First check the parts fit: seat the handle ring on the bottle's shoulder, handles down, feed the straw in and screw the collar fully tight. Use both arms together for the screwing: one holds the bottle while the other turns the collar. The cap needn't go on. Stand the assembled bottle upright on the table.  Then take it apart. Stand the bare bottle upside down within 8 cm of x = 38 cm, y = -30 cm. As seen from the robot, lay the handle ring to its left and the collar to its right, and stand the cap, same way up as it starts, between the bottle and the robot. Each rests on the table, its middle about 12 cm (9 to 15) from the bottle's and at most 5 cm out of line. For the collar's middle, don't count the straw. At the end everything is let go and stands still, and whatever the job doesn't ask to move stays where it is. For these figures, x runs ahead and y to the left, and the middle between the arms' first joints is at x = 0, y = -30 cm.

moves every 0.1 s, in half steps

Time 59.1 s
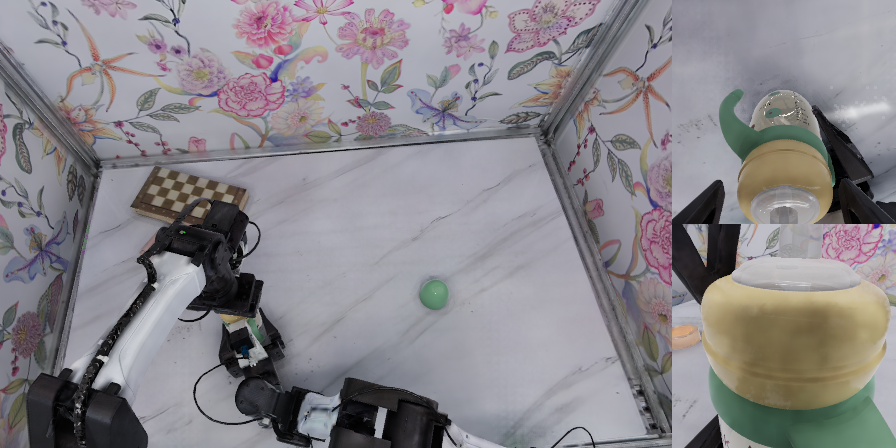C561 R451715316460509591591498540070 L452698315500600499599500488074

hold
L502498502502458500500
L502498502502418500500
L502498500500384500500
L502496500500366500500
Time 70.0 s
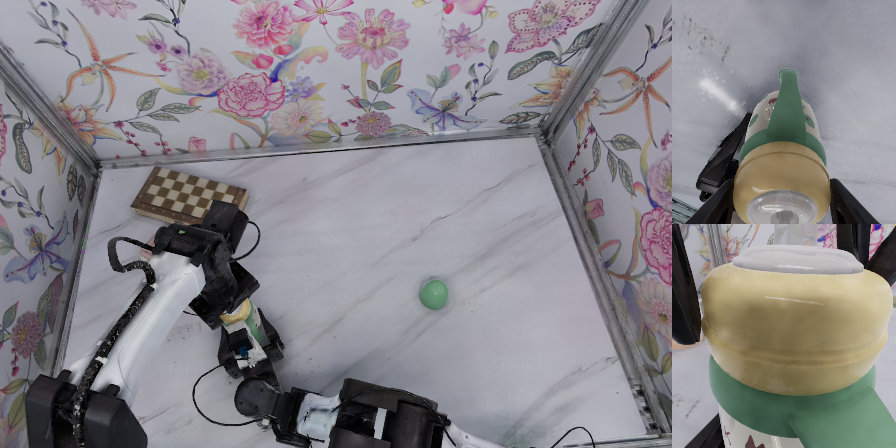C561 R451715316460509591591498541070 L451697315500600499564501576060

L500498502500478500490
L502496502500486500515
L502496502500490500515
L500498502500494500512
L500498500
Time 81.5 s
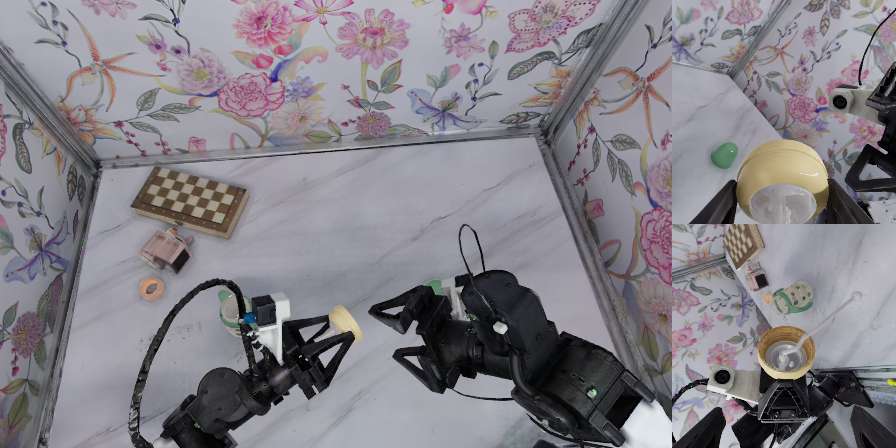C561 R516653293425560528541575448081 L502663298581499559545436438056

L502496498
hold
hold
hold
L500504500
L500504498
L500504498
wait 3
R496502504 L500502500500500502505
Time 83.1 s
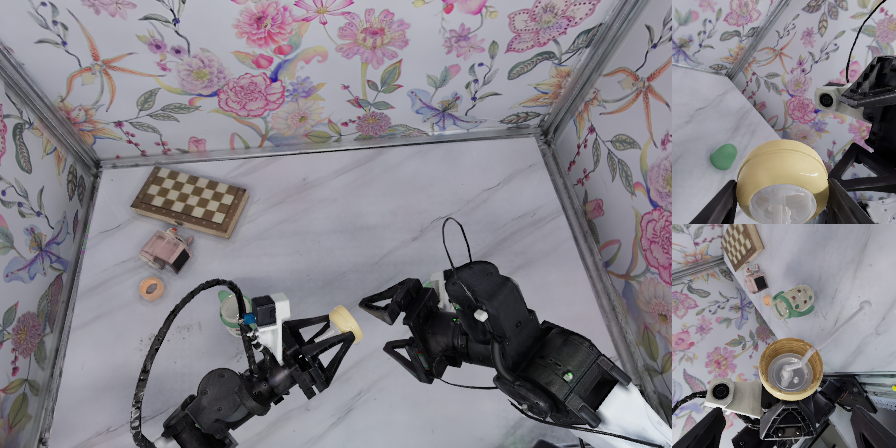C561 R512655296425561527542575448081 L502663298581499559544436437056

R452536522
R452542520
R460540519 L500496500
R466536519 L500496500
R477526514 L500496500
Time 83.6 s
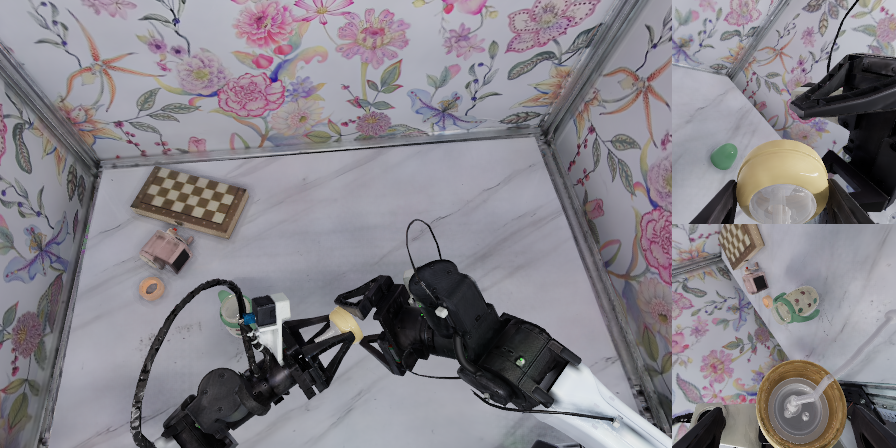C561 R504661299425561527542575449081 L502663298581499559545436437056

R483522511
R490518505 L500496500
R492514503 L500496500
R494514501500502500495
R494512501500502500495
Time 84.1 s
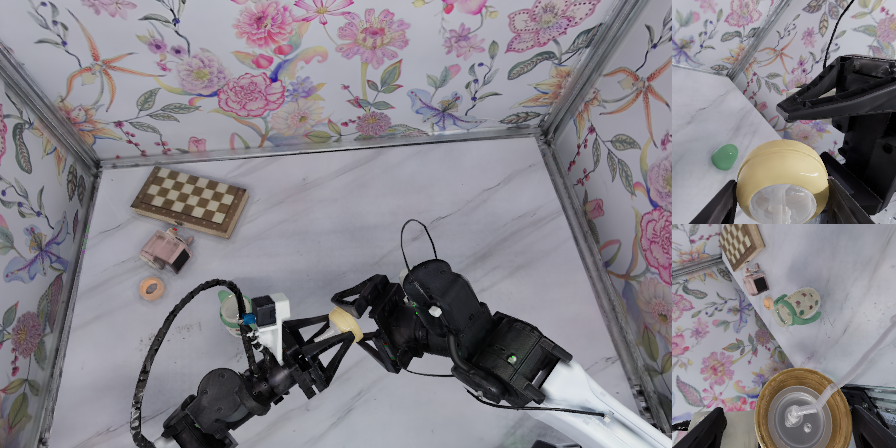C561 R503662300425561528542575449079 L502663298581499559545436437056

R494512501500502500490
R494512501500502500490
R494508501500502502490
R496502504502502502490 L502498498
R498498504502502502490
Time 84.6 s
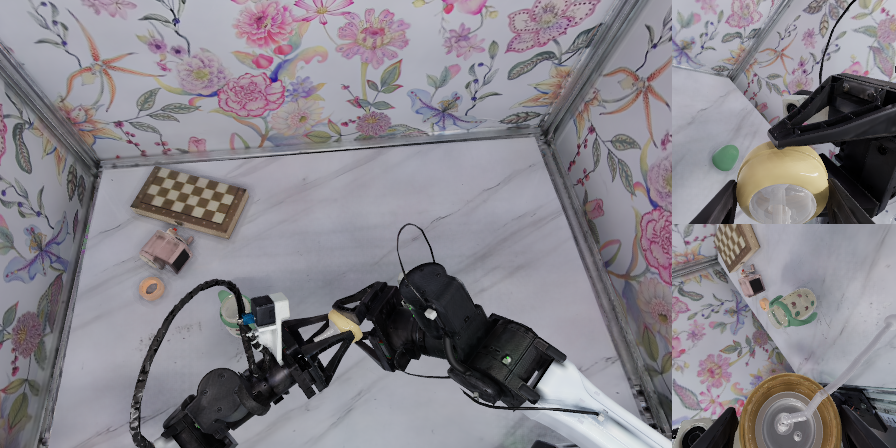C561 R503664300426562527542574447063 L502663298580499559545437437056

R498494504504500502490
R498492504504500502490 L502498496500502498520
R498492504502502502490 L502498496500502498520
R498492504502500502495 L502500498498502500514
R502502496498500498495
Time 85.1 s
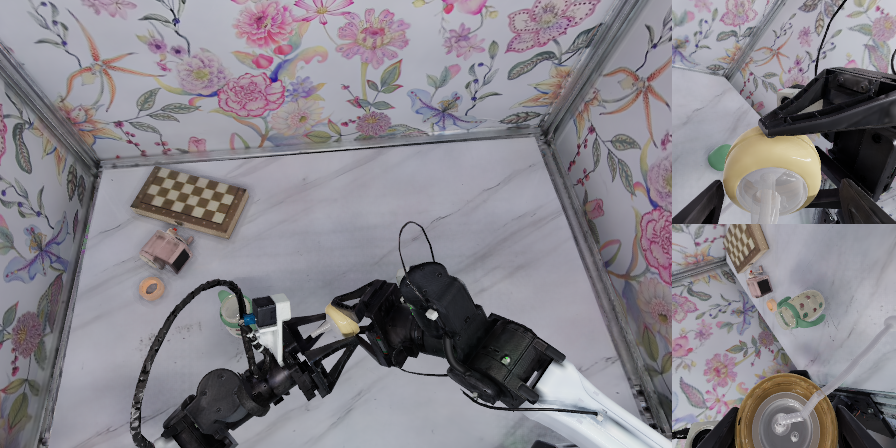C561 R502662301425559530540576449060 L502663297582498558543437436075

R504506494496498498495 L490502499
R504506494496498496505 L481502492
R505506492 L462504479
R506506495 L447512467
R509512507499498492500 L435522464498498506500
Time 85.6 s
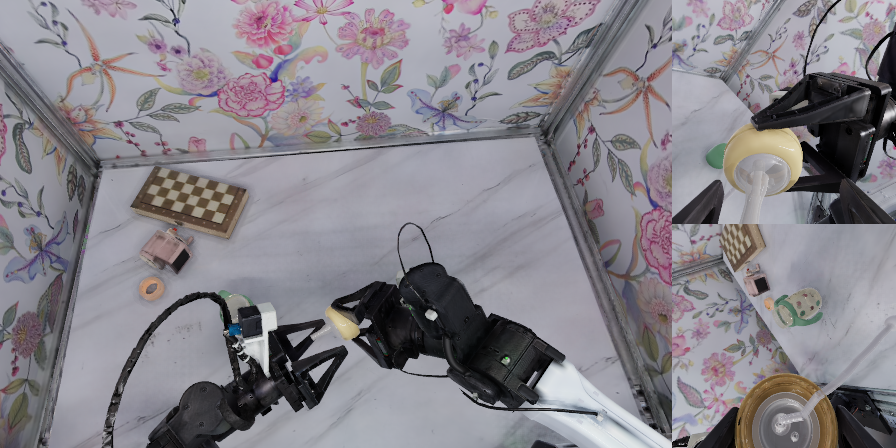C561 R502663300425560528541575448060 L497660292582494557542437434075

R510512519503494490500 L428538470497498512500
R513520541508488481500 L431572486496498528495
R517524560510482475500 L434596496497500540495
R512518545508482481500 L458590500493502538490
R514524543508476477500 L462598501494504542490
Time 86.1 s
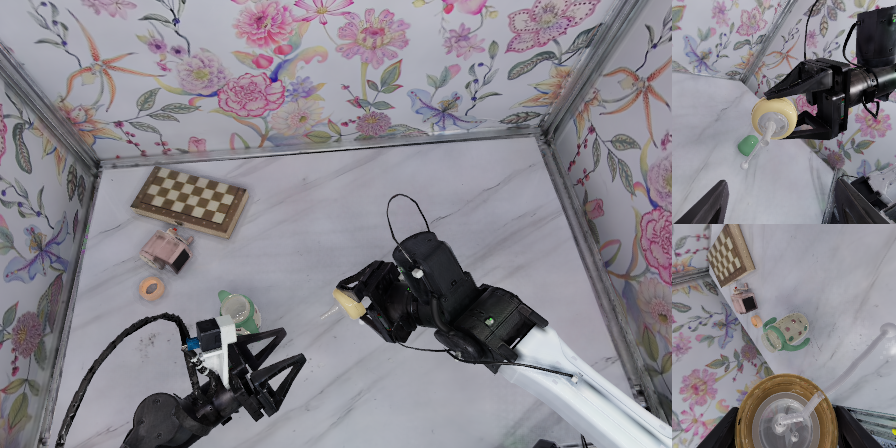C561 R505668310433569527552570452060 L484665291580501560550444434066

R516528544508472473500 L460598501498506544490
R513522541508474477500 L460590503499504540490
R518530548508472473500 L453592504500504542490
R522536546508470471500 L454594500502506544490
R518528544508474475500 L458584498503506538490
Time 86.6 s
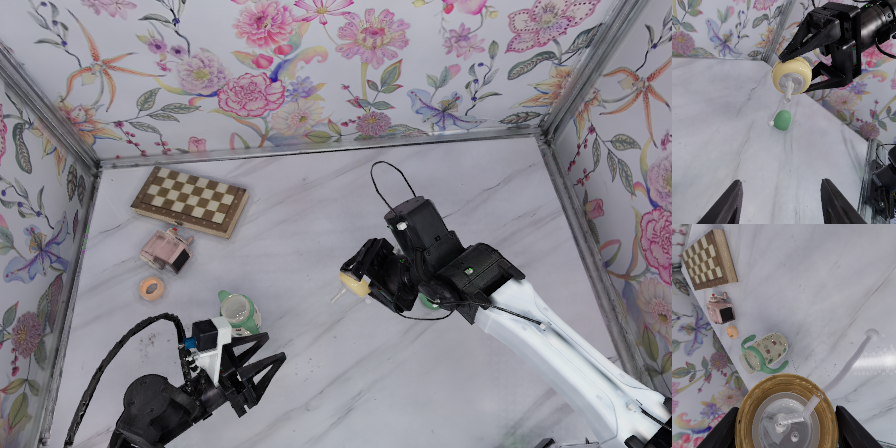C561 R507673321442578523569562463060 L474676293577517561562459433048

R522534548508474473500 L454590498503506540490
R524536550509472469500 L452592498502506542490
R522530548508476473500 L456584498501506538492
R528536553507476468500 L454590498501506540492
R532540553507476464500 L452592496502508542495
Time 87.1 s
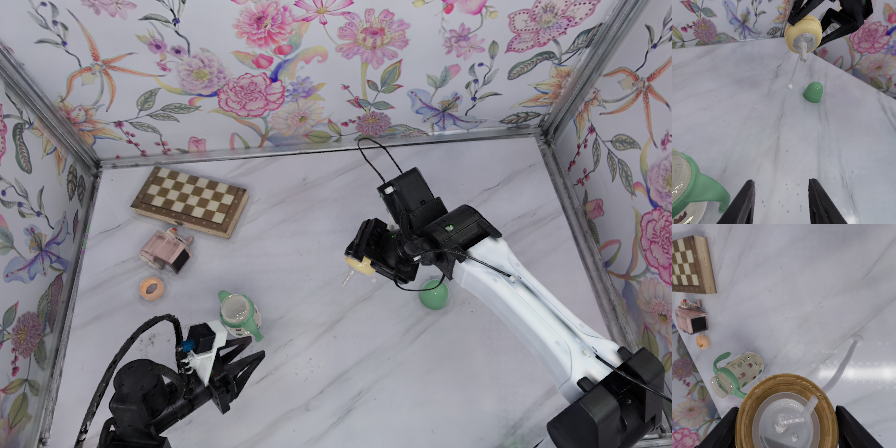C561 R510679333452586519582551476060 L465688296572530562569477431033

R526534548507478470500 L456582496503506536500
R530540553507476466500 L456582496503506536500
R535544555505476462500 L454582494503506538500
R530536549505478468500 L460568495501506532500
R534542549505478466500 L471558492500506526500
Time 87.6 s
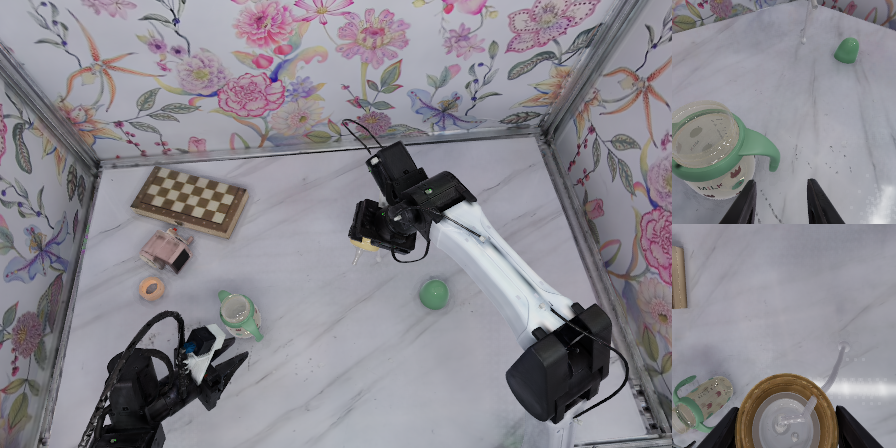C561 R513685345465592520592537491060 L456699298564543563572494431032

R536542545503478466500 L481548490500506520500
R532536545503480468500 L485540491499504516500
R531536541503482470500 L487534489497502510500
R532534529500484472500 L491526489496502506500
R528530524500486476500 L493524489494500503500
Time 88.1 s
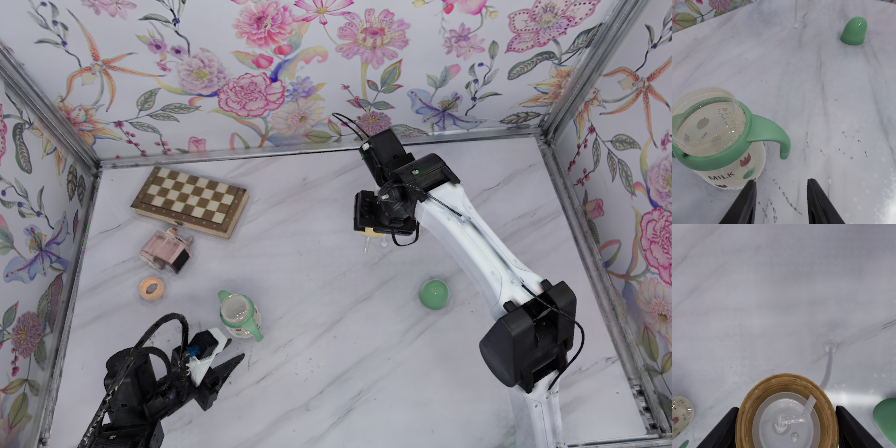C561 R516690355478595521597522503060 L454702298562546563571502429032

R526526520498488480500 L497524488492500501500
R525524516498492482500 L499522488492500501500
R521522512497494486500 L499522488492500501500
R519520508495494486500 L499520490492500501500
R517520507495494488500 L499516492492500499500
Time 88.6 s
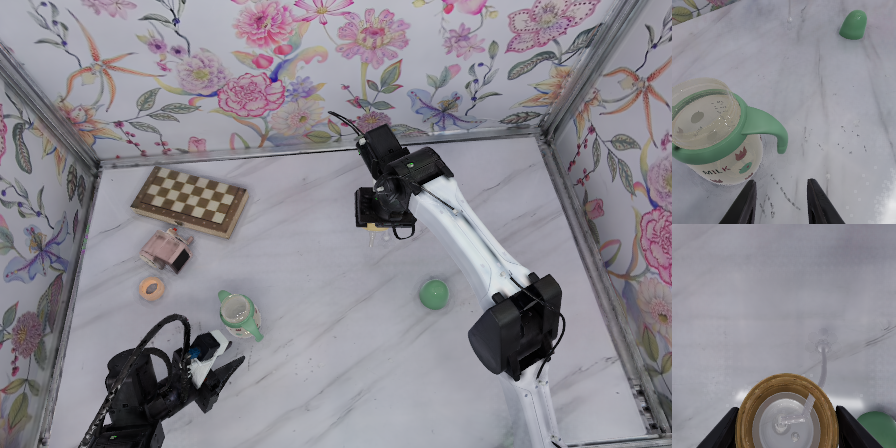C561 R517692359483596522599515508060 L454704297562548562570501429032

R519520512497496488500 L498510496
R521524508495496488500 L498504498
R520520506495498490500
R516518501495498492500
R514516497495500494500
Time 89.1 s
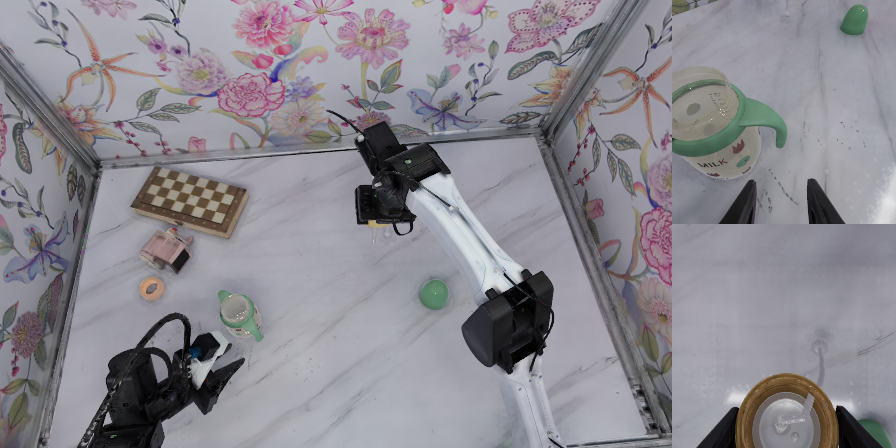C561 R518694361486596523599512510060 L453705296562549561571499429032

R512514495495500494500
R512514495494500496500
R510514495494500496500
R510512497494500496500
R506512497
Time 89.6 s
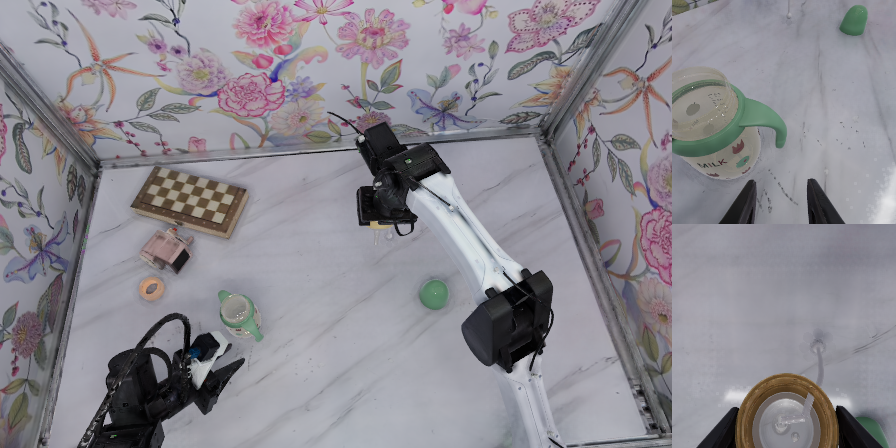C561 R519695361488597521599510510060 L453705296562549561570499429032

R504508498
hold
R500496500
R500496502
R498496502
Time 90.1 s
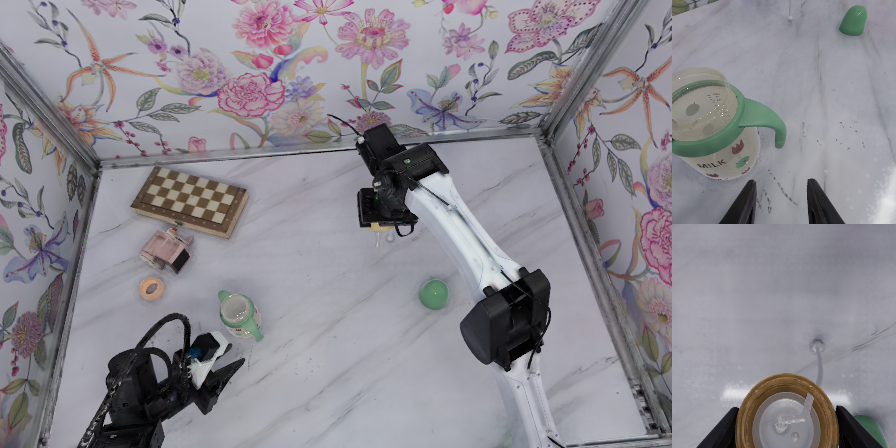C561 R520696360489597519599509510060 L453705296562549561570499429032

R498496502
hold
hold
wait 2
R501506494 L504502504
R501514488496500498500 L507506509
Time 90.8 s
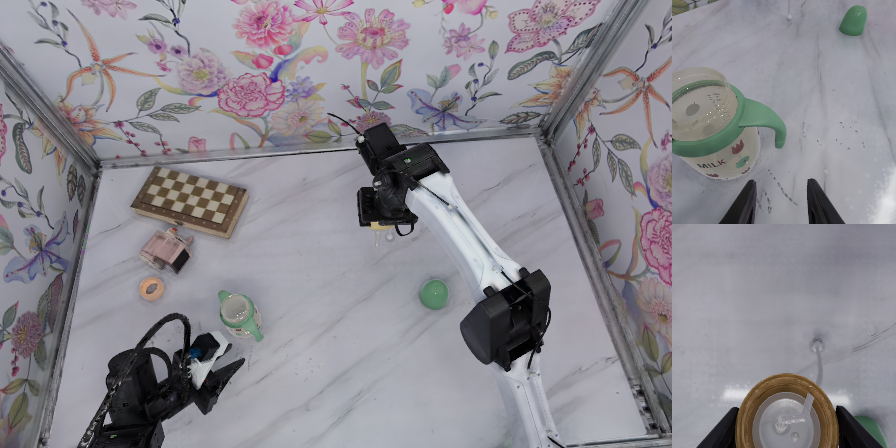C561 R520696360489598519599509510060 L453705296562549561570499429032

R502530474488500495500 L516516519
R503534462487500493500 L522522528
R506546450481500490500 L525526534
R507554440477500488500 L523524540506494502500
R501544440479502490500 L518516544510492503500
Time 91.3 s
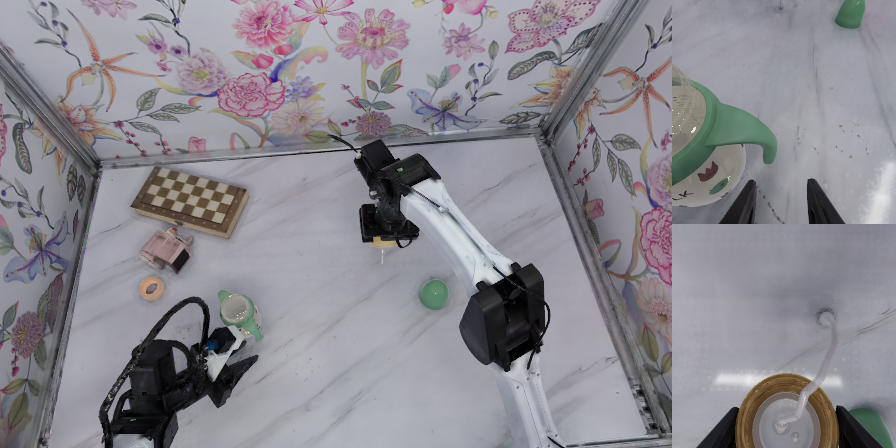C561 R522706354495600508599504510060 L459711299565551557568496426032

R499542438479502490500 L514510543510492503500
R501540438483502491500 L513504539512492501500
R501536442487502493500 L511500537510492501500
R500528448492502497500 L509496533510492501500
R497508460 L506494529510492501500
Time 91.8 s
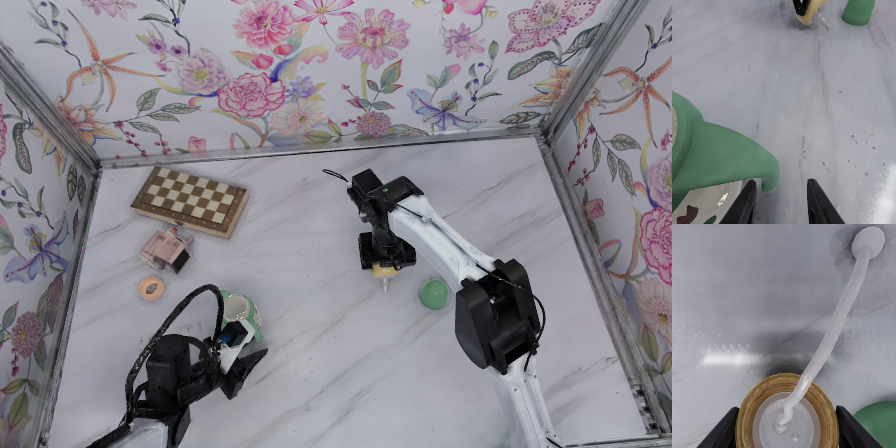C561 R524718343503600495599497510060 L462715303564550558568497427032

R492492473508504505500 L502490526508492501500
R490488481509504507500 L498492522508494503500
R489490489508502505500 L498492518506494502495
R491492491506502504500 L499492516506496502495
R491492491 L499494516506496502490
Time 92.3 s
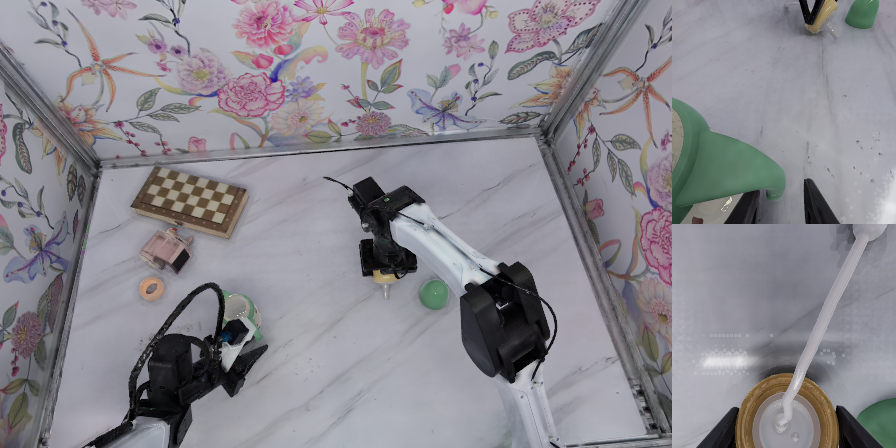C561 R524719341502600497600498509060 L462714304563550559569498428026

R493492489 L499494514504496502490
R493492489502502502514 L499494514504496500490
R493492489502502502512 L499494510502496500490
R493490491502502502508 L499492506502498500492
R497486494 L500490502500498500494
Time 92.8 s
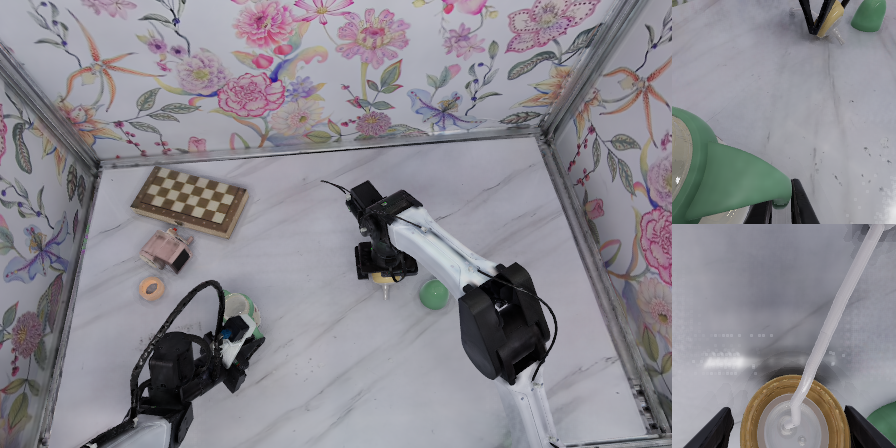C561 R523720340502600498600498509071 L462713306562549561570500429011

R498484498 L500482500500500500495
R500486500 L500476496498500500495
R500486500 L501468494498500500495
R502486498 L501464492496500500505
R502462498 L499464490494500499500
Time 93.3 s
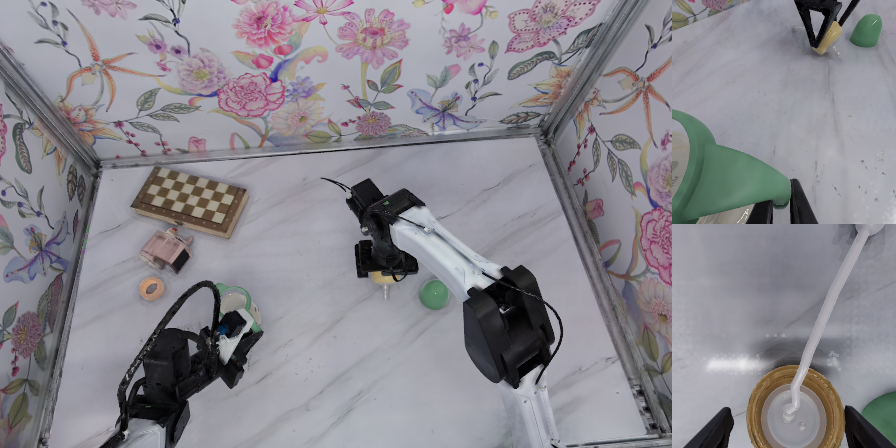C561 R522717340501600499600499508071 L462706308562546564571503429010

R502436498 L499464490492500501500
R500422502 L499476488490500501500
R502426498 L499488486490500501500
R505442492 L499502486488502501500
R507458489492498497500 L499504486490502501500
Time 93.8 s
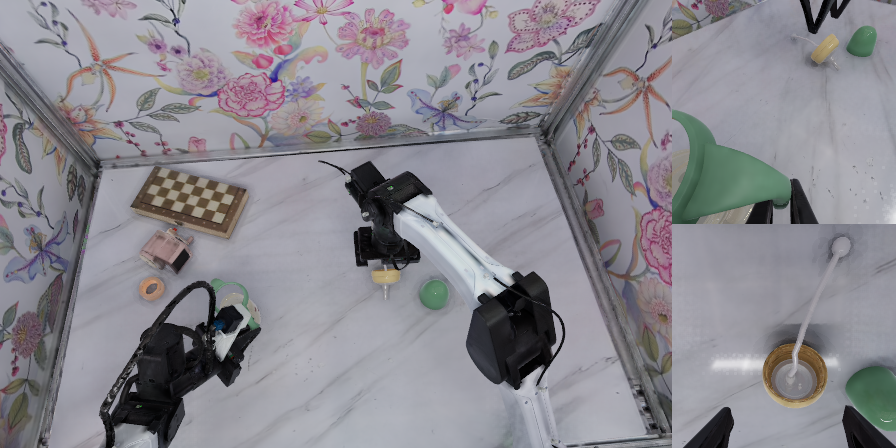C561 R522705341500600501600500508071 L462701307562548563571502429010

R507468489492498497500 L499498490494502499500
R507480491494498498500 L501494492
R507488493494498498500 L501494494
R504488494494498498500 L501494494
R502482498 L500494496
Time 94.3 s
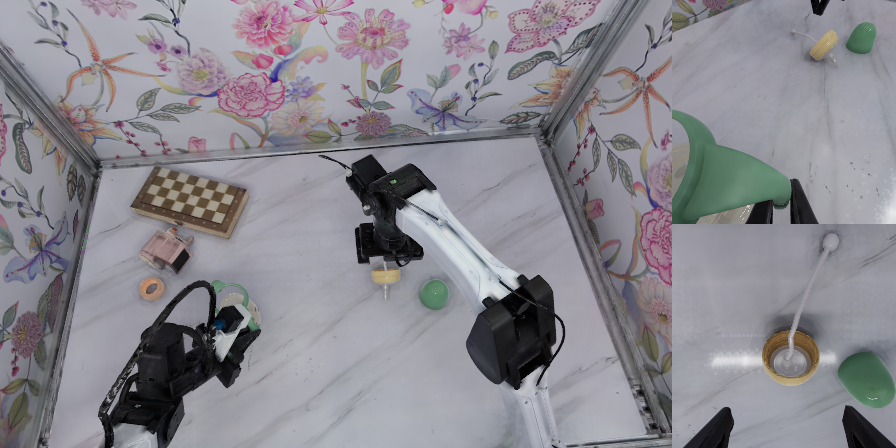C561 R522699341500600500600500508071 L462702307561549562571500429010

R502482500 L500492496
R504492496494498498500 L502492496
R504504496494498498500 L502494496
R504510496492498497500 L502498496
R502512498494498498500 L502502496
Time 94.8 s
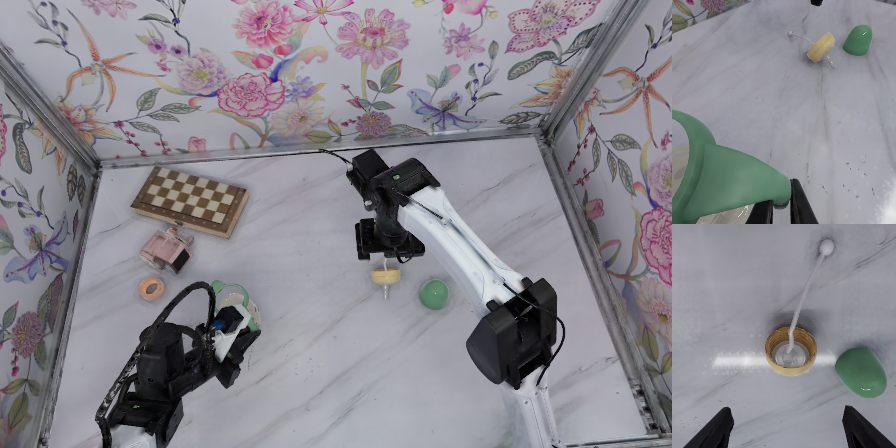C561 R522696340500600501600500508071 L462701306562549561570500429010

R502512498494498498500
R502514500494498498500
R502514502
R500516502
R500518498
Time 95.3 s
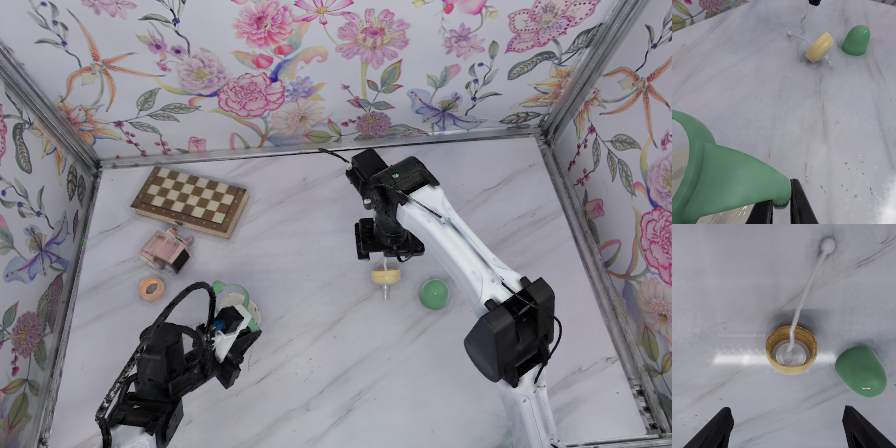C561 R522696340500600499600500509071 L463701306563549561570499428010

R500514498
R500504498
hold
hold
R486498495504498500500 L491500491
R473496488506494502500 L481498482
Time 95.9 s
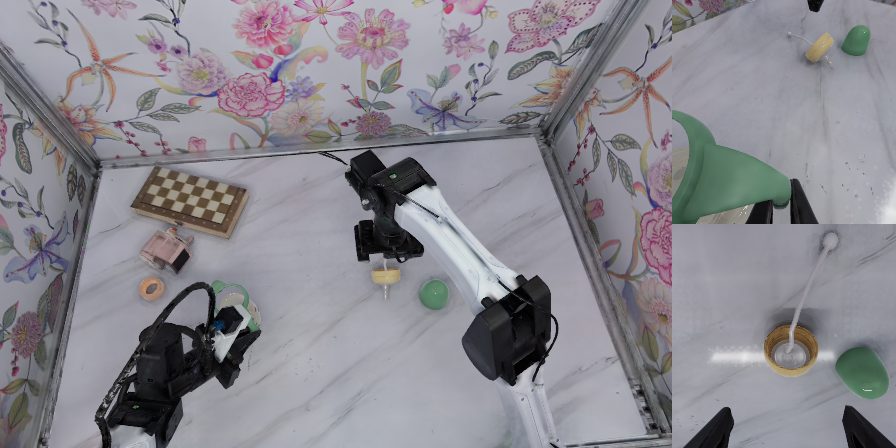C561 R522698340501600498600499510071 L462700306562548562570500429010

R450494480512490505500 L463498465
R426488468517484507500 L452504448
R426480472521486508500 L457516442492502501500
R422462475527486512500 L455526440488506499500
R423452483531488515500 L451532442486508499500
